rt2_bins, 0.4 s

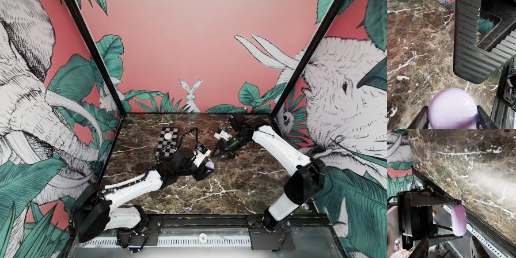R 239 -51 234, -23 69 -68, 9 -68 -72, 45. L 211 -16 184, 31 -80 -52, -79 -51 32, 49. Camera -121 62 880, 63 -1 -77, -1 -100 1

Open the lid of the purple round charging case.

0 126 130 125 128 128 128 130 128 128 128 128 127 127 235
